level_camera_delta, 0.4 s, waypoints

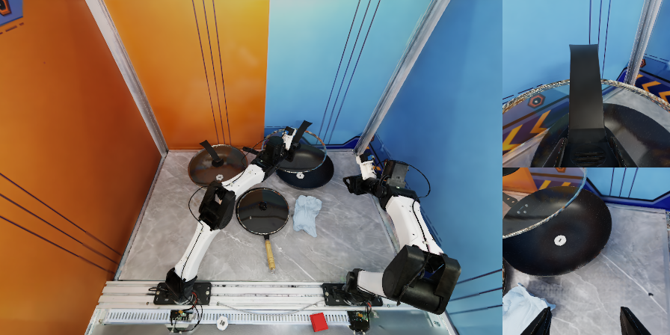R 399 663 510, -21 61 77, 97 4 23, 56. L 182 647 705, 63 17 76, 77 0 -63, 37. Camera 885, -1 75 66, 100 1 0

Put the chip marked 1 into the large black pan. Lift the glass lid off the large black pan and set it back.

R494481497508496499500 L557538500497504502463
